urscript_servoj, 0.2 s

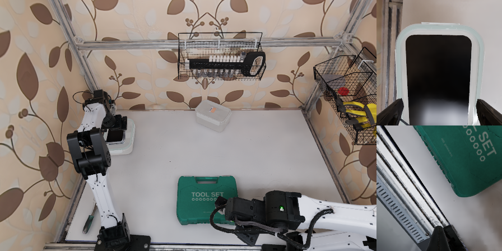R joints 83 62 56 -71 6 23, 42 -107 149, 13 22 -97, 86 -50 0, 0. L joints 18 123 109 -58 3 8, 472 448 110, 32 6 -94, 17 -99 0, 90. Camera -176 18 893, 66 7 -75, 7 -100 -4
servoj([1.4498, 1.0830, 0.9826, -1.2421, 0.1084, 0.3974]) # right
rq_move(255) # right
servoj([0.3173, 2.1419, 1.8976, -1.0066, 0.0511, 0.1319]) # left
rq_move(3) # left

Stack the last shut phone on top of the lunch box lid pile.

servoj([0.2806, 2.0419, 1.9521, -1.1283, 0.0199, 0.0767]) # left
rq_move(0) # left
